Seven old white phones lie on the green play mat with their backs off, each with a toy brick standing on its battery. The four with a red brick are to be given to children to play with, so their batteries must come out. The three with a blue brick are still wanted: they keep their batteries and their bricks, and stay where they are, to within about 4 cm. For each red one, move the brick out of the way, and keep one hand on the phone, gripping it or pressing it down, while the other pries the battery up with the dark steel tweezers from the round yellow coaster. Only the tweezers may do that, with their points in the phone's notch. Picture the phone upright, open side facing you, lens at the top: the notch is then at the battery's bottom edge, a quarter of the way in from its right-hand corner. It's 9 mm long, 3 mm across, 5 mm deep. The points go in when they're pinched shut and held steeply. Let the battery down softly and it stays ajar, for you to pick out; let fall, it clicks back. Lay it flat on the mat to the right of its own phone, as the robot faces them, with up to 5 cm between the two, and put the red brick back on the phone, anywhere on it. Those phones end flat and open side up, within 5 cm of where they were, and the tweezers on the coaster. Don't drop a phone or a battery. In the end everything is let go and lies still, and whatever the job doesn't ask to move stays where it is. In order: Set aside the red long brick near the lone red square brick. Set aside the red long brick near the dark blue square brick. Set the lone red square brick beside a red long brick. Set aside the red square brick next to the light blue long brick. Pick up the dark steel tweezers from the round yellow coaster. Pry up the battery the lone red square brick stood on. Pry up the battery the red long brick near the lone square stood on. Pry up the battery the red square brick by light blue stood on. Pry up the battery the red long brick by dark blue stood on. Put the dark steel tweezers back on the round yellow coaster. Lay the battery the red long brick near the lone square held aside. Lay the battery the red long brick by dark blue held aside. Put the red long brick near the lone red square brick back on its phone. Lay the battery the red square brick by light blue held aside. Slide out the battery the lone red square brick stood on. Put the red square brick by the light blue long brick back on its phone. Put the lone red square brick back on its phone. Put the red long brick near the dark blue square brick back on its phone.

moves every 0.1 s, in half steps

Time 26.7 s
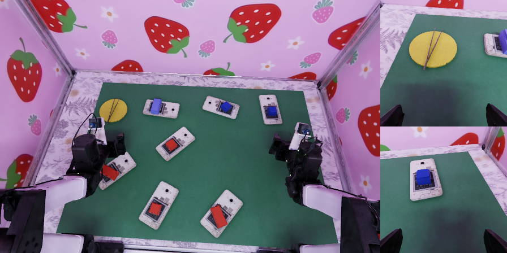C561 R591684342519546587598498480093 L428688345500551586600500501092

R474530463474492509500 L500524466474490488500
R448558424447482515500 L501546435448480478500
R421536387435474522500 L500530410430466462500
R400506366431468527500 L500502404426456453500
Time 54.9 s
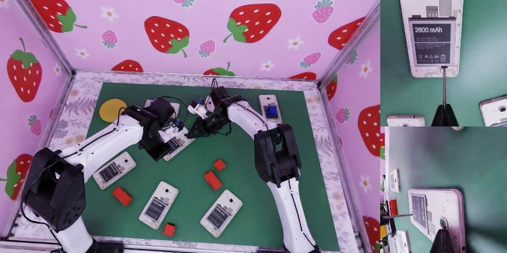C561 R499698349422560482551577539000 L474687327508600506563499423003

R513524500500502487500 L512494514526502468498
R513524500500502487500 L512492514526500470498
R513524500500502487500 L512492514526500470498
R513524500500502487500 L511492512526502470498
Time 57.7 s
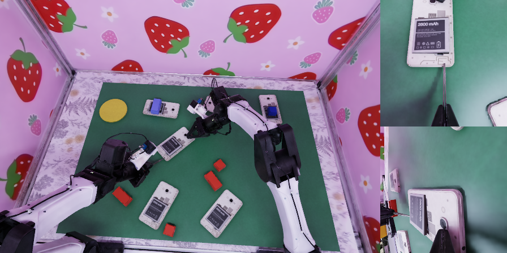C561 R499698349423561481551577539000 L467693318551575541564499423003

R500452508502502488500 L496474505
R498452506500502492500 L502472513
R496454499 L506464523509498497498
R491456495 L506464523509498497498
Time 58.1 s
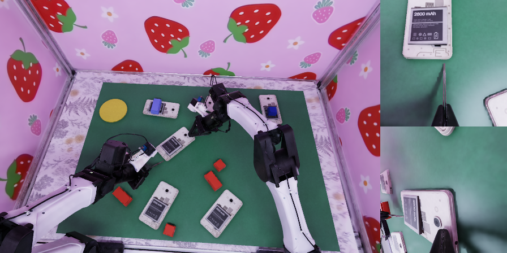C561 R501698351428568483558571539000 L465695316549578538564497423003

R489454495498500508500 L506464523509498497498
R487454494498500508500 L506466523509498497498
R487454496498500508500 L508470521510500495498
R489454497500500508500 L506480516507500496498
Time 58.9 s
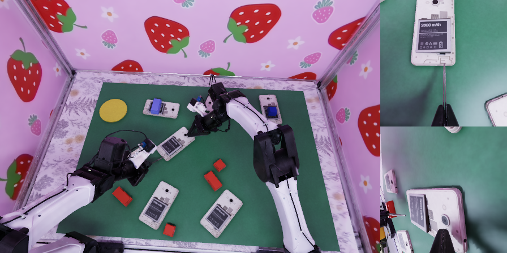C561 R500696350428566481557573537000 L466691318549577541565499424003

R497472503505500504500 L503496505
R498478506 L503496503
R499488504 L504496501
hold
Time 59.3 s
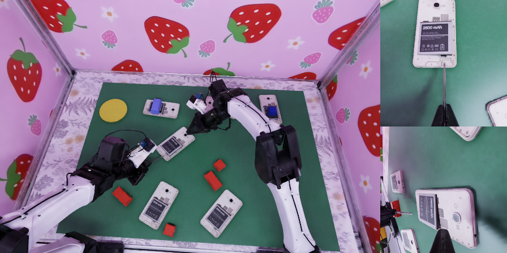C561 R499692350426565483556573538000 L466690319549576542565500424003

R501508502
R501510502
R501510502
R501510502
R501510502
R502508501
R502510501
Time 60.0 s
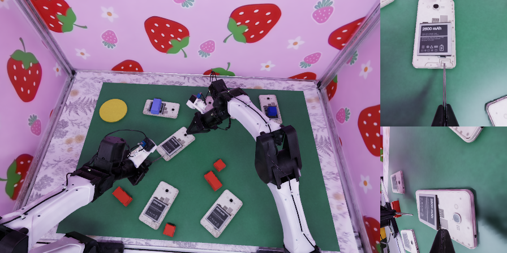C561 R499691351426565483556573539000 L466690319550576542565500424003

R502508501
R502510499
R502508499
R507482490499496498500 L494492479488496505498
R514456481499494498500 L487480459475492507498
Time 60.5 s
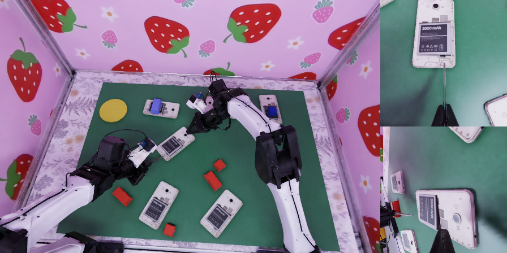C561 R499691350426565483556573539000 L466689318550576541565499424003

R548448439500484494500 L505462428461486511498
R577444404505474491500 L525456403449484516498
R599442365507466492500 L550468375439484521498
R611446354511462493500 L554482362433480528498
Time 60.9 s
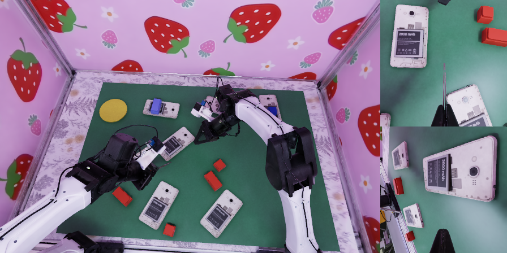C561 R508685335431567474553572545000 L476676307549583528564488424003

R612466350509458497500 L556494356437476535498
R609484345506456500500 L557498358444474542498
R602502347503456503500 L560508363455472547498
R602512347502458507500 L560514370465472552498
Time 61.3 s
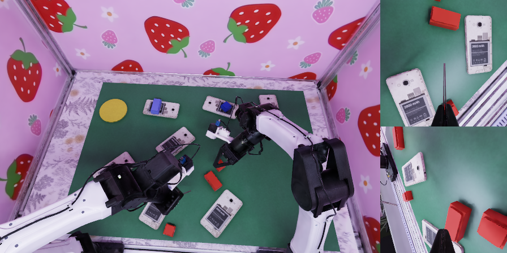C561 R525684311436568463544571554000 L494670284538592507566478428003

R584520373502464507500 L561528372478474554498
R570524394502470509500 L562538377488478555498
R536536427504478507500 L551552394494482555498
R514548446505484506500 L539560412498486554498
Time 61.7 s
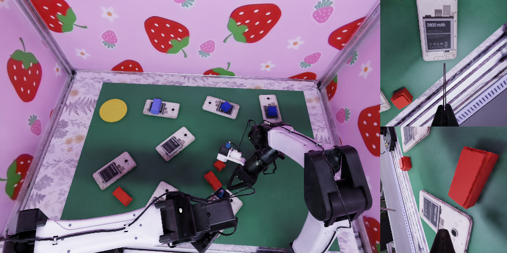C561 R534689296439565455535574558000 L510672263522598498569483430003

R502536467504490501500 L517562457495490553498
R498522479501496498500 L500558492487496550498
R498508485 L491542516490496539498
R500502485495498496500 L488528526493496529498
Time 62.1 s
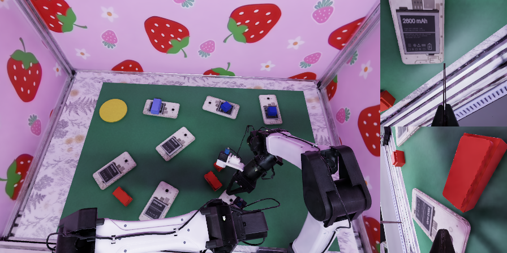C561 R534694294439566455533572561000 L519679259506600493573491433003

R503498484493500496500 L479518515497498522498
R503496484492500498500 L473516506500502521498
R503496484492498498500 L468522501500502521498
R503496482492498498500 L468524501500502521498
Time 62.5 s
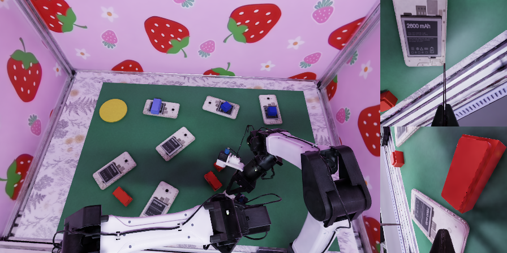C561 R534694294439566456533572561000 L520678260505600492574491433003

R503496482492498498500 L470524502501502519498
R503496484492498498500 L470524502501502519498
R503496489494500498500 L474522503501502517498
R502496492 L481514501501502511498
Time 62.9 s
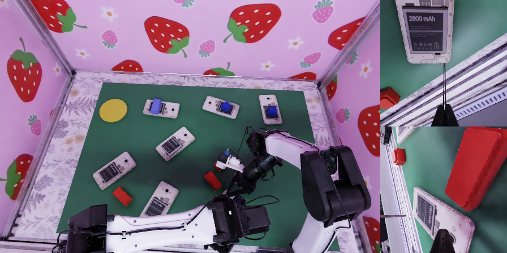C561 R534694292440565454533573560000 L518680260500600491574494433003

R501498496 L489506503502500507498
L493502502
L495502503
hold
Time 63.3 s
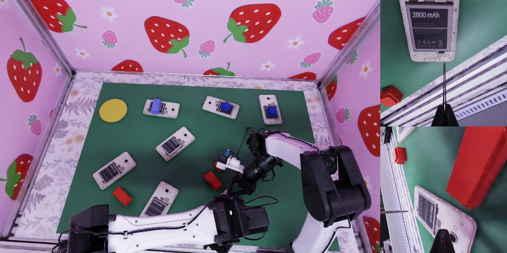C561 R534694292440565453533574559000 L517680260497600492574497433003

hold
hold
hold
hold
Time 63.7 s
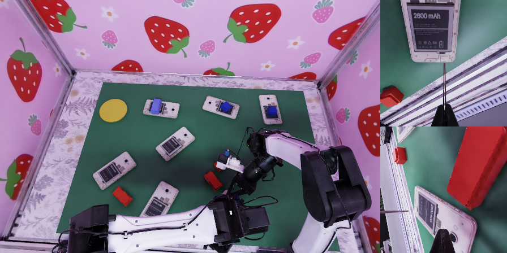C561 R534693292440565453533574559000 L517680260497600492574497432003

hold
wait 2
R501516504 L510510509499498496498
R500532506502500501500 L521516519500496492498
R506540508504498501500 L518516518499496496498
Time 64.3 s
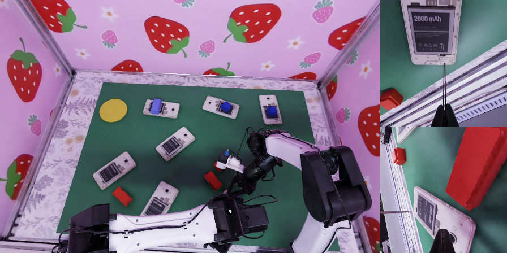C561 R534694292440565454533573560000 L517681261498600493574497433003

R512548508 L511514514500496500498
R513546506498498499500 L505510506
R510542503 L506502502
R508532502 L506498502
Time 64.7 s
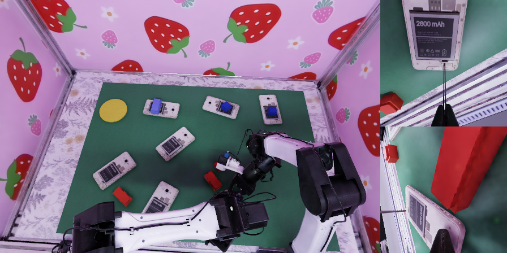C561 R535698292441565453533573559000 L517683262497600492575497434003

R506524502 L506498502
R506522502 L506498502
R506522502 L506498502
R506522502 L506498502
R506522502 L506498502
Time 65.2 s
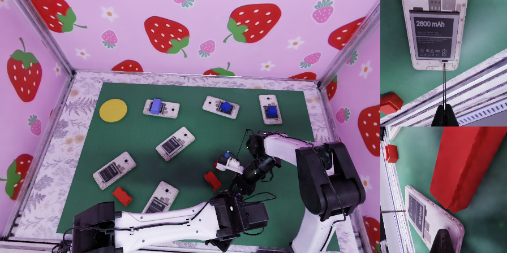C561 R535698292440564453533574559000 L517683262497600492575497434003

R506522502 L506498502
R506520502 L506498502
R504520501 L506496502
R505520504504498495500 L506496502
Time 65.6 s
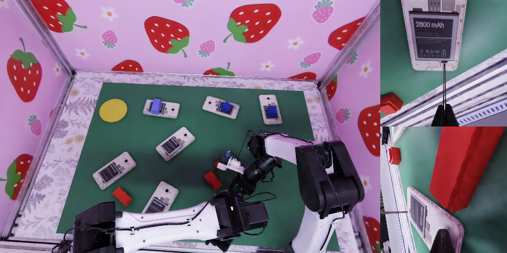C561 R535698292438562453532576557000 L518683262497600492575497434003

R505520504504498495500 L504498501
R506518502504498495500
R506518502504496495500
R506518502504496495500
R506518502504496495500
R508518502504496495500
R507518504504498495500
R507518504504496495500 L496512499499500504498
R505518504506496493500 L496522499498500506498
R505518504506496493500 L494522498498500506498
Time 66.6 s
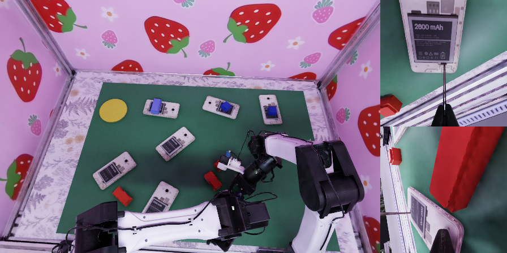C561 R535698292437562453532576556000 L518685262496600492575498434003

R507518504506496493500 L496514499
R508518502504496493500 L496506499
R508518502504496493500 L494504498
R508518502504496493500 L494504498
R507518504504496493500 L494504498
R507518504504496493500 L494504498
R507518504506496493500 L494504498
R507518504506496493500 L494504498
R507518504506496493500 L494504498
R507518504504496493500 L494502498
R507518504504496493500 L494502498
R507518504504496493500 L494502498
R509522505506496493500 L506502508505500497498
R511526505506496493500 L517502520513500491498
R511526505506496493500 L517496513519498485498
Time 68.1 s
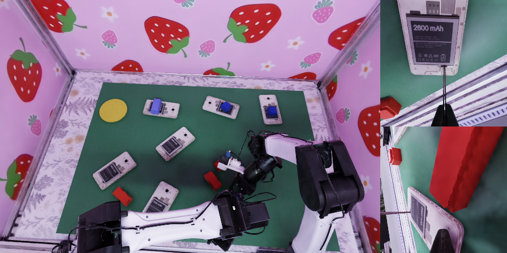C561 R535698292437561453532576556000 L518685263497600492575498434003

R510526503504496493500 L515490507525498478498
R510524503504496493500 L511492505531496474498
R510524503504496493500 L515494507533496472498
R510524503505496491500 L515492507531496472498
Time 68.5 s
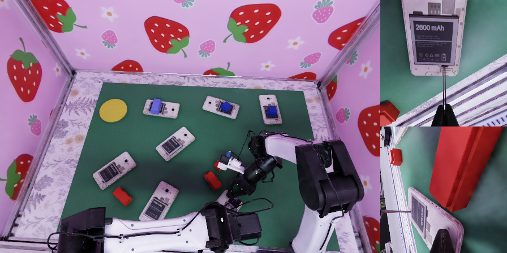C561 R535698292436561453532577556000 L517686261505600503575498434003

R510524503505494491500 L515492507531496474498
R510524503505494491500 L513492506529496473498
R510524503505496491500 L513492506530496471498
R511524503507496492500 L513492506530496471498
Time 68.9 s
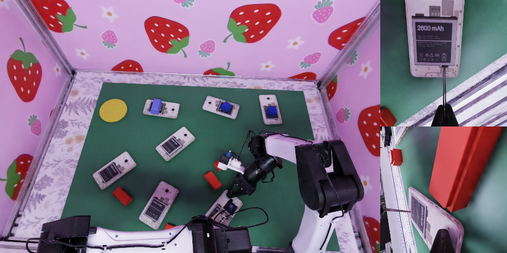C561 R535698292436561453532577555000 L516688260515598514574498433003

R511524503507494492500 L513492506530496471498
R510524503507494492500 L515492507529494473498
R510524503507494492500 L513492506528494471498
R510524503507494492500 L513490506528494471498
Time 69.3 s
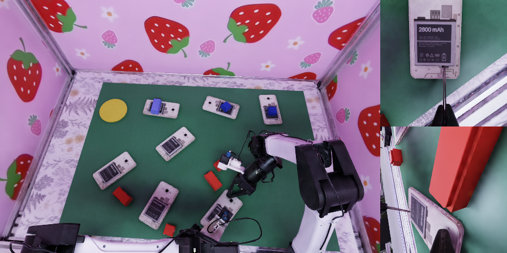C561 R535698292436561453532577555000 L515690259525594525574499432003

R511524503507494492500 L513490506528492471498
R511524503507494492500 L513488504528492471498
R511524503507494492500 L513488506526492470498
R510526503507494492500 L511488505526494470498
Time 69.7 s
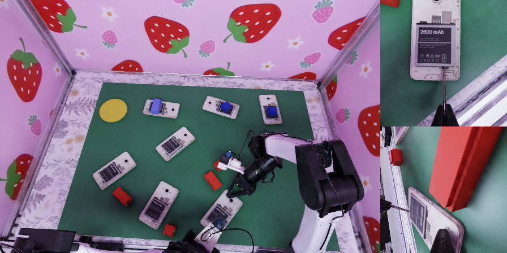C561 R535698292436561453532577555000 L514691258533588535574499433003

R510524503507494492500 L511486503523494471498
R511524503507494492500 L508488502522496475498
R511524503507494492500 L506486500520496477498
R511524503507494492500 L502488499516498480498
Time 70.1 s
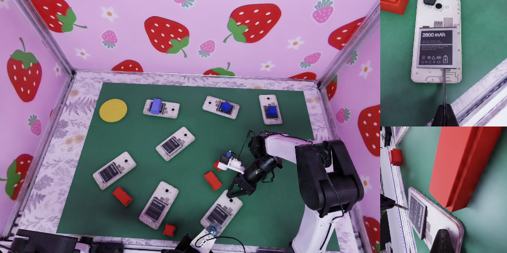C561 R535698292436561453532577555000 L513694258541579545574500433003

R510524503507494492500 L501492498513498485498
R510524503507494492500 L499492498509498490498
R510524503507494492500 L495496496507498496498
R511524503507494492500 L494496498505498497498
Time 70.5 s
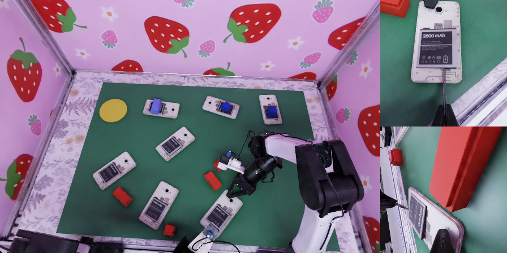C561 R535698292436561453532577555000 L513694258544576548574500433003

R511526503507494492500 L492496500
R511526503507494492500 L482492497503498503498
R510524503507494492500 L473490494504498507498
R510524503507494492500 L472480488502498507498
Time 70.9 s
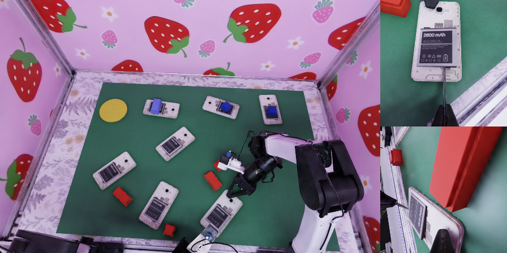C561 R534698292436561453532577555000 L512694257544575549574500433003

R511524503507494492500 L474470484500498506498
R506506502507494492500 L482470482496498507498
R502486501507494492500 L491470481492500506498
R498470499507494492500 L503472482494500500498
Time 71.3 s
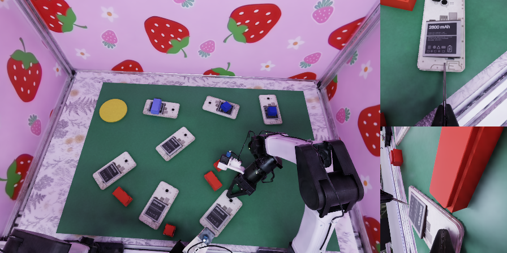C561 R534698292437561453532577556000 L509693256540577549575504434003

R494456498507494492500 L507474483495502496498
R494458500506496493500 L511474484495502494498
R493458502 L513474485495502494498
R494462500 L512474487495502494498
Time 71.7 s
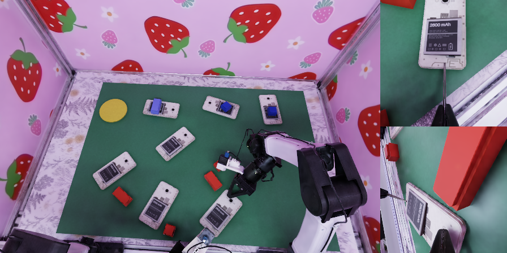C561 R535697292441565453532573560000 L508693255539578549574505433003

R492464500 L514474488496502493498
R492464500 L516476488496500493498
R492464500 L517478493497500491498
R492468500 L516482496498500491498
